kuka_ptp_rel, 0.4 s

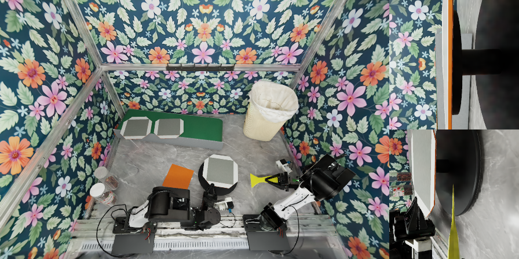R joints -55 105 51 -90 -46 -69, 169 -340 111, 27 87 -42, -1 -43 -90, 7. L joints -91 123 39 65 -74 72, 157 -64 77, 95 -29 -9, -9 2 -100, 2. Camera -146 42 898, 64 -2 -77, -2 -100 1

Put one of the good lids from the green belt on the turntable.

R: PTP_REL {A1 0.00, A2 -0.20, A3 -0.20, A4 0.10, A5 -0.06, A6 -0.30}
R: GRIP(0.0)
L: PTP_REL {A1 0.00, A2 0.22, A3 -0.08, A4 0.59, A5 -0.08, A6 0.30}
L: GRIP(0.0)
